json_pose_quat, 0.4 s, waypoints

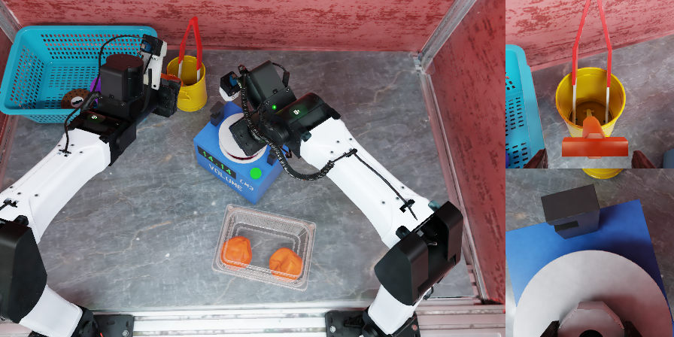R 383 -26 181, 38 31 -87, 64 -77 0, 36. L 494 143 197, 81 -27 -52, -31 -95 0, 51. Camera 13 2 851, 39 -6 -92, -2 -100 6
{"right": {"position": [0.383, -0.026, 0.181], "rotation": [0.086, -0.909, -0.329, -0.241], "gripper": 0.036}, "left": {"position": [0.494, 0.143, 0.197], "rotation": [0.076, 0.862, -0.140, 0.482], "gripper": 0.051}}

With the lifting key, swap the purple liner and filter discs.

{"right": {"position": [0.382, -0.026, 0.182], "rotation": [0.089, -0.908, -0.327, -0.247], "gripper": 0.026}, "left": {"position": [0.486, 0.146, 0.201], "rotation": [0.074, 0.861, -0.139, 0.484], "gripper": 0.052}}
